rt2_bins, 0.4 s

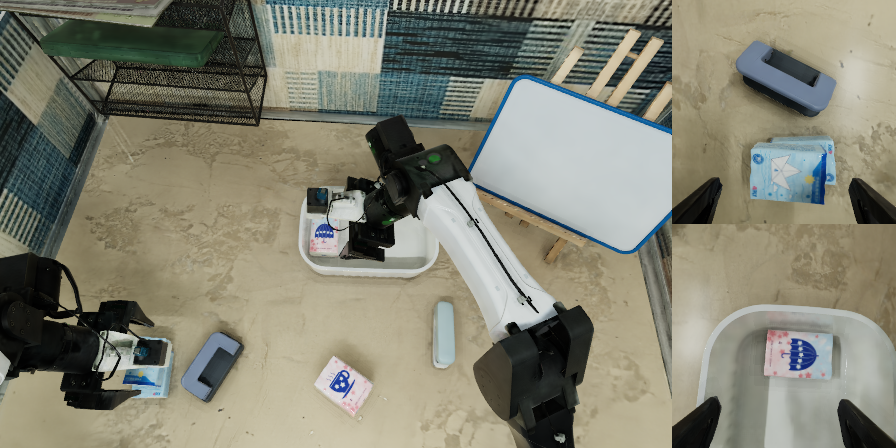R 448 8 91, -2 53 -85, 100 8 3, 88. L 214 303 98, 7 -37 -93, -100 -2 -7, 91. Camera 145 -3 762, 42 4 -91, 8 -100 -1

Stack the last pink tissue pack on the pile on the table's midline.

0 133 129 123 134 133 126 16 128 128 128 128 128 128 4
